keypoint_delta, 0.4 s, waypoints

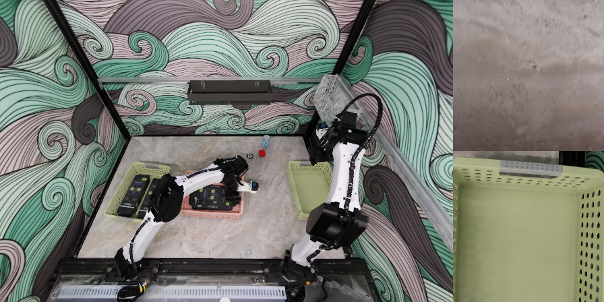R 378 601 480, 16 89 42, 98 -19 2, 83. L 49 851 443, 30 95 -2, -9 1 -100, 69. Camera 883, 0 76 65, 100 1 0

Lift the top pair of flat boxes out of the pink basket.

R475497477474453564486486540 L491475503515494509513497477
